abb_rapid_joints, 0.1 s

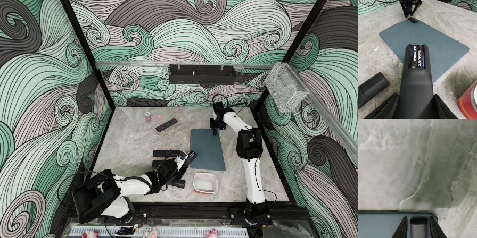R joints 11 142 120 -50 3 12, 540 -204 29, 31 0 -95, -1 -100 -1, 30. L joints -54 80 23 26 -10 -5, 234 27 91, 63 -59 -51, -68 -73 0, 44. Camera -119 64 901, 64 -1 -77, 1 -100 2
T_ROB_R: MoveAbsJ [11.1,141.8,119.8,-50.3,3.2,11.5], vmax, fine, tool0;
T_ROB_R: g_MoveTo 29.8;
T_ROB_L: MoveAbsJ [-53.7,79.8,23.0,25.5,-10.0,-5.4], vmax, fine, tool0;
T_ROB_L: g_MoveTo 44.2;

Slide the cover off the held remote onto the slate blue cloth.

T_ROB_R: MoveAbsJ [11.2,141.4,119.5,-50.0,3.3,11.5], vmax, fine, tool0;
T_ROB_R: g_MoveTo 38.3;
T_ROB_L: g_MoveTo 0.0;
